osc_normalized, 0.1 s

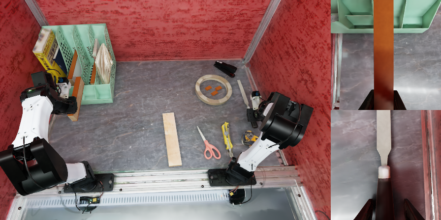R 314 -493 18, 50 -13 -86, 0 -99 15, 39. L 288 381 169, 42 1 -91, 5 -100 1, 22. Camera -164 -1 848, 53 -3 -85, -4 -100 1

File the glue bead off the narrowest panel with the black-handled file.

[-0.001, -0.007, 0.000, 0.000, 0.000, 0.000, 0.12, 0.000, 0.000, 0.000, 0.000, 0.000, 0.000, 1.00]
